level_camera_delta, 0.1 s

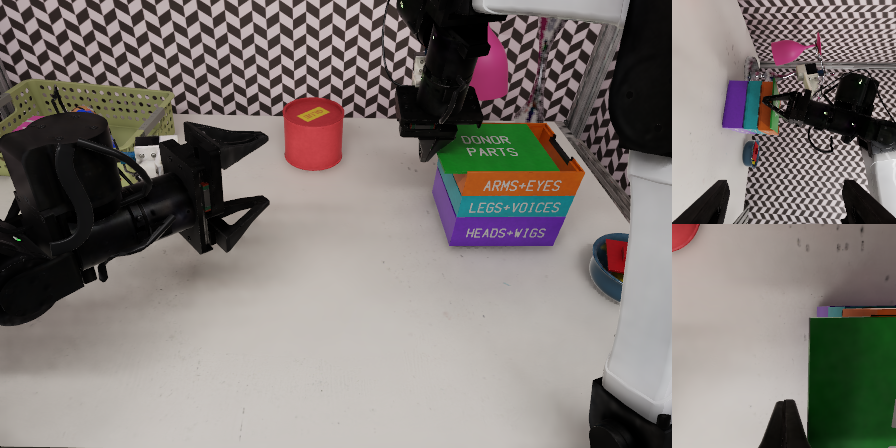R 136 351 569, -1 97 24, 100 0 5, 0. L -76 295 427, 74 7 67, 5 -100 5, 74. Camera 480, 2 65 76, 100 -3 0

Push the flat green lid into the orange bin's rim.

R519492502503499500500 L500500500500500500501
